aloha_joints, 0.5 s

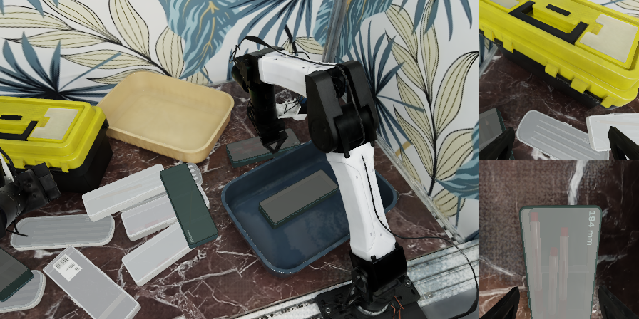R joints 10 131 110 -71 10 99, 434 -254 40, -1 -17 -99, -100 -2 1, 79. L joints -9 62 43 -19 -12 -15, 338 285 176, 79 9 -61, 16 -98 7, 95. Camera -134 10 704, 61 -20 -77, -30 -95 1
[-0.153, 1.089, 0.754, -0.325, -0.214, -0.261, 1.00, 0.175, 2.289, 1.921, -1.230, 0.174, 1.725, 0.83]

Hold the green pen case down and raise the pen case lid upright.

[-0.153, 1.089, 0.754, -0.325, -0.214, -0.261, 1.00, 0.176, 2.282, 1.862, -1.169, 0.144, 1.726, 0.84]
